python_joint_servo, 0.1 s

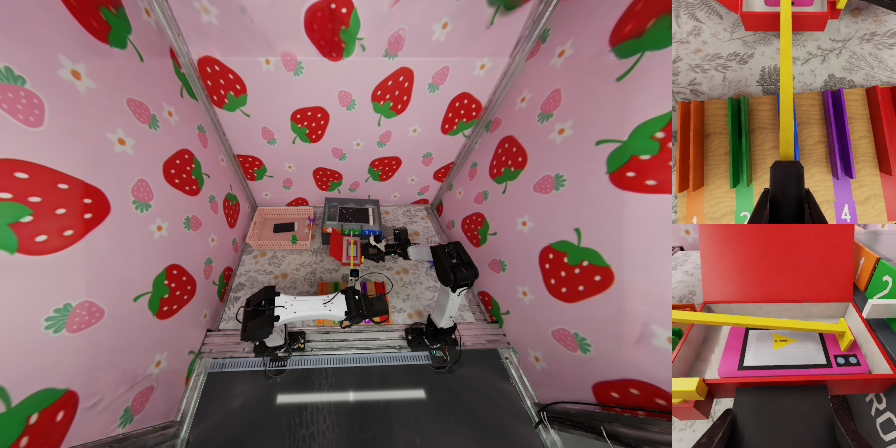R joints 12 112 54 11 -63 -44, 364 -77 82, 13 94 -31, 99 -14 0, 60. L joints -82 91 70 -60 -33 -74, 131 17 134, 56 -4 -83, -10 -100 -1, 20. Camera -119 87 893, 63 -2 -77, -3 -100 0
right.servo_j([0.217, 1.961, 0.950, 0.191, -1.107, -0.761])
right.gripper.move(0.060)
left.servo_j([-1.434, 1.591, 1.230, -1.051, -0.570, -1.290])
left.gripper.move(0.020)

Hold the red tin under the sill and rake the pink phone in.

right.servo_j([0.219, 1.960, 0.949, 0.207, -1.109, -0.764])
right.gripper.move(0.020)
left.servo_j([-1.506, 1.586, 1.179, -1.022, -0.692, -1.377])
left.gripper.move(0.000)
